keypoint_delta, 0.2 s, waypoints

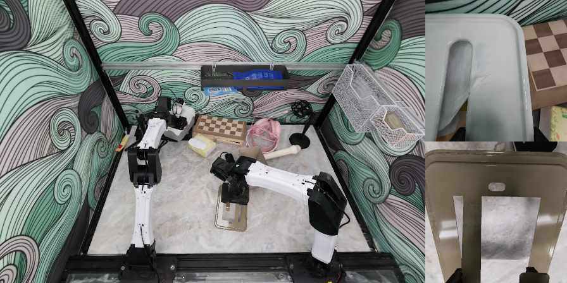R 84 779 353, -3 100 2, 99 3 -12, 52. L -163 751 781, 31 70 64, 91 -1 -42, 51. Camera 878, 0 76 65, 100 0 0

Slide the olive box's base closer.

R475508510514503500498499491 L499499500462500519536499485
